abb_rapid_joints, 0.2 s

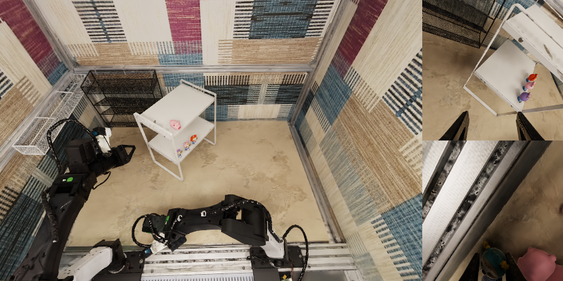R joints 80 118 79 -41 2 -46, 80 104 22, 5 18 -98, 81 56 15, 30. L joints 0 58 60 -31 20 -21, 330 254 299, 81 -32 -48, -7 -88 47, 52. Camera -117 -60 898, 63 -1 -78, -3 -100 -1
T_ROB_R: MoveAbsJ [80.1,117.5,79.3,-40.9,1.8,-45.8], vmax, fine, tool0;
T_ROB_R: g_MoveTo 29.6;
T_ROB_L: MoveAbsJ [0.5,58.1,59.5,-31.2,19.6,-20.8], vmax, fine, tool0;
T_ROB_L: g_MoveTo 52.3;

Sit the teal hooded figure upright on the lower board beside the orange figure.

T_ROB_R: MoveAbsJ [80.4,118.3,79.4,-39.7,2.9,-45.2], vmax, fine, tool0;
T_ROB_R: g_MoveTo 16.5;
T_ROB_L: g_MoveTo 53.4;
